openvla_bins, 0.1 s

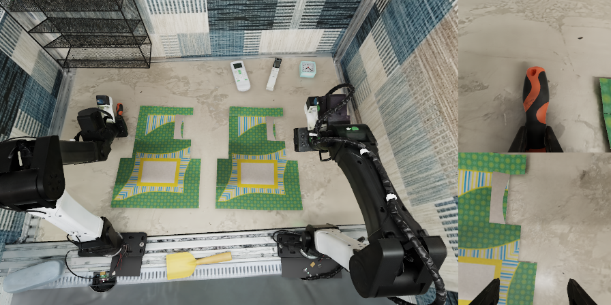R 237 -40 735, -2 -4 100, 100 -6 2, 62. L -412 -123 892, -6 -51 86, 100 -6 3, 17. Camera 807, 1 -37 -93

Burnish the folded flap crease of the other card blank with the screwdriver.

128 128 128 128 128 128 171 128 128 128 128 128 128 0
